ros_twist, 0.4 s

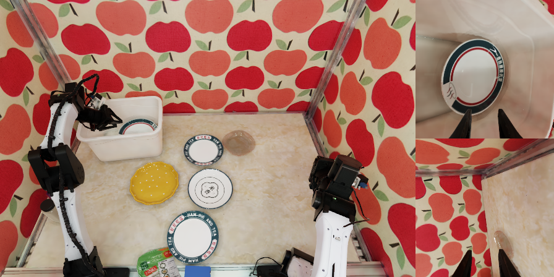R 288 -413 220, 86 -22 -46, -45 11 -89, 32. L 538 320 163, 41 -51 -76, 12 -79 60, 33. Camera -140 -54 858, 64 0 -76, -1 -100 -1

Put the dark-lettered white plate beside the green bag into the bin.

right_twist: {linear: {x: 0.000, y: 0.000, z: 0.000}, angular: {x: 0.00, y: 0.00, z: 0.00}}
right_gripper: {position: 0.033}
left_twist: {linear: {x: -0.100, y: -0.072, z: 0.101}, angular: {x: -0.04, y: -0.08, z: -0.23}}
left_gripper: {position: 0.033}
